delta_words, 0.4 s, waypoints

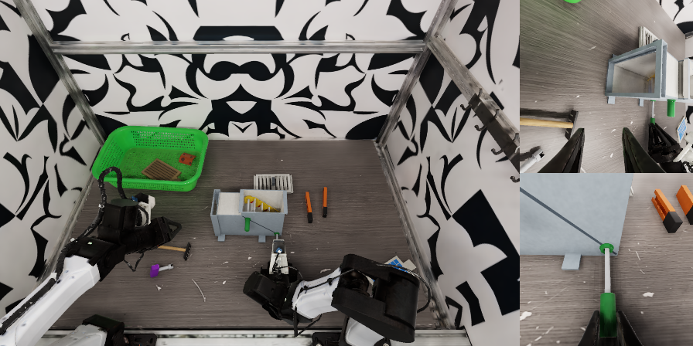R 62 859 339, 3 52 85, 100 -3 -2, 13. L -235 748 380, 47 69 55, 79 -61 8, 34. Camera 884, 1 79 62, 100 -1 0

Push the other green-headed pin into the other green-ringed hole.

R left 5 up 2 away 14 ccw 1 tipleft 1 close 13 L right 0 tipaway 0 open 1
